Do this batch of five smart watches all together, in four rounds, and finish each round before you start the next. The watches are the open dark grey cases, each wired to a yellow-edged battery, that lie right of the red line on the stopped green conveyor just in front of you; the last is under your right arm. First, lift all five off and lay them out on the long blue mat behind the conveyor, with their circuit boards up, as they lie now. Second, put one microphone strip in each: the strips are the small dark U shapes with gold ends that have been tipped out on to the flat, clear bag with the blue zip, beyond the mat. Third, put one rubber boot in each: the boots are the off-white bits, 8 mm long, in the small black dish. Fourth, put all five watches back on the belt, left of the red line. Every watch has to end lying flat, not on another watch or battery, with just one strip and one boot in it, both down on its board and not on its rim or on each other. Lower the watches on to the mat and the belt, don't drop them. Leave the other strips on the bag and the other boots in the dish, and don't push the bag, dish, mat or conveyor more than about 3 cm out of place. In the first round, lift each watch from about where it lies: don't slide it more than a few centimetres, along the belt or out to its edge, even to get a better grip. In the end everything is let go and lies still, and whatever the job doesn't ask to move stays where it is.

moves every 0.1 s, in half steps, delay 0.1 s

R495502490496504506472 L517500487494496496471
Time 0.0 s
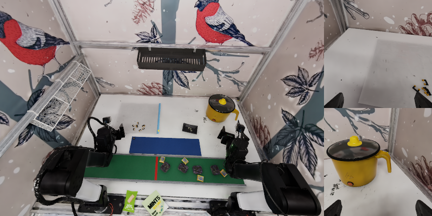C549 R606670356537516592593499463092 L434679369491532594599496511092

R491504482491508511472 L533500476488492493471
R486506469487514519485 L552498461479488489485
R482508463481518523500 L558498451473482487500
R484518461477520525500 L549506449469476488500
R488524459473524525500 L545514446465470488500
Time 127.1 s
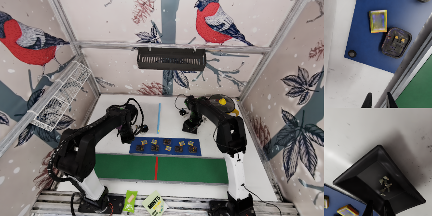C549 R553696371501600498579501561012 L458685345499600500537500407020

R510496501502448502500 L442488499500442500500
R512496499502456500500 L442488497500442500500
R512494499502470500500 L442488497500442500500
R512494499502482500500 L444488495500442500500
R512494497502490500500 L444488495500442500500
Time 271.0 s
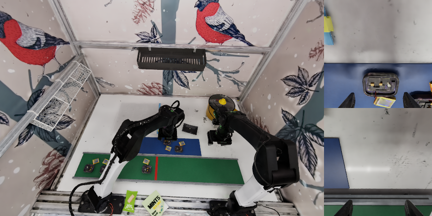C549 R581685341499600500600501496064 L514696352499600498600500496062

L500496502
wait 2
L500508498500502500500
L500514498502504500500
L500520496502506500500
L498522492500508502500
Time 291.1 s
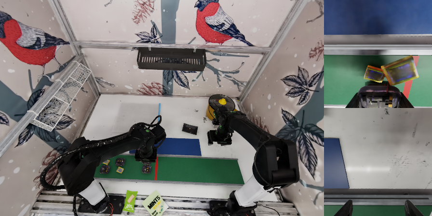C549 R581685341499600500600501496064 L484687317498600496600502495049

L443494481508500494490
L441498479506500496490
L426504470
L445498477506500496490
L459510482
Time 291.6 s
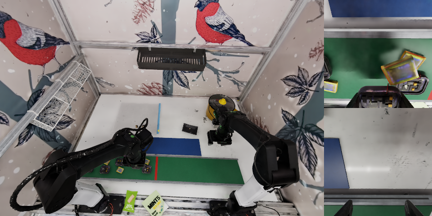C549 R581685341499600500600501496064 L472688312499600498600501496049

L467520486
L469526488
L480518495506500498490
L490514503508500496490
L496514506508500496490
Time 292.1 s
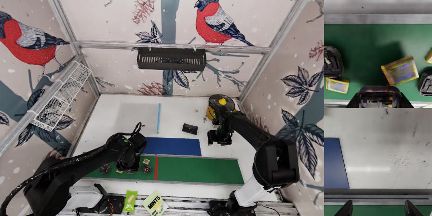C549 R581685341499600500600501496064 L466691308498600496600502495049

L496516506508500496490
L496518506508498496490
L496520504506498496490
L496520504506498498490
L498514504
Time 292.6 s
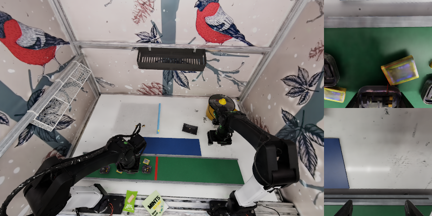C549 R581685341499600500600501496064 L466694308499600497600501495049

L498510504
L496506504
L496504502
L494504500
L494504500
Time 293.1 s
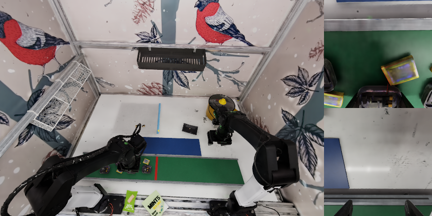C549 R581685341499600500600501496064 L466695309500600498600500495049

L494502500
L494502500
L494502500
L496500500
L496500500
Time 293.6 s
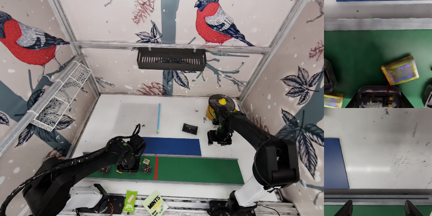C549 R581685341499600500600501496064 L466696309501600499600499495049

L494500500
L496500500
L496498500
L496496500
L498496500500500500515
L498496500500500500515
L500496500500500500511
L504494498
